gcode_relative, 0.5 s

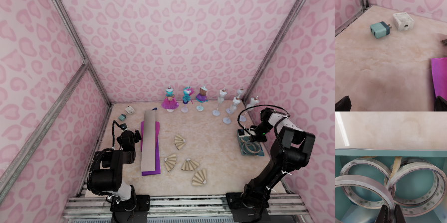R 317 -435 65, -1 5 -100, 99 -13 -1, 6. L 385 358 74, 84 26 -47, 34 -94 8, 93. Camera -105 90 878, 64 1 -77, -2 -100 -2

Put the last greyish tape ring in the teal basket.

T1 G91 G1 X-0.3 Y0.7 Z-0.2 A0.0 B0.0 C0.0 S0.0
